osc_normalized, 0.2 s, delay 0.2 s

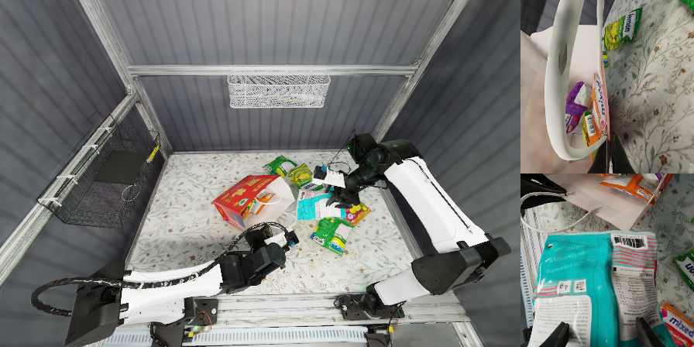R 269 -165 259, 0 48 -88, 96 -23 -12, 48. L 216 34 170, 87 -27 -42, -50 -41 -76, 2. Camera -51 62 797, 63 -1 -78, -3 -100 0

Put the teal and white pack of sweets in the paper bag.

[-0.062, 0.161, 0.034, -0.053, 0.003, -0.175, 0.06, -0.001, -0.002, -0.003, -0.002, 0.008, -0.009, 1.00]
